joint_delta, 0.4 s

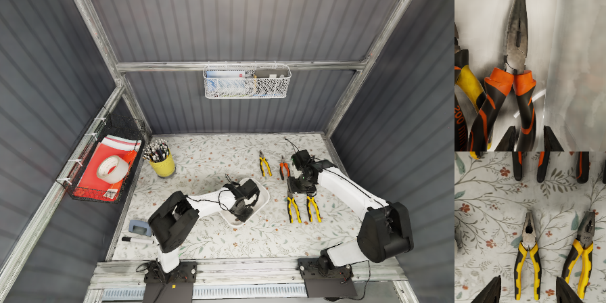R joints 14 88 64 -56 5 15, 296 -240 109, 19 -3 -98, -1 -100 3, 51. L joints -52 105 66 -39 4 -8, 215 6 36, 6 -21 -98, -71 -70 11, 25. Camera -89 76 884, 62 -1 -78, -2 -100 -1

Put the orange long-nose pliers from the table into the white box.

R500499509485485497501 L521434583342511537504
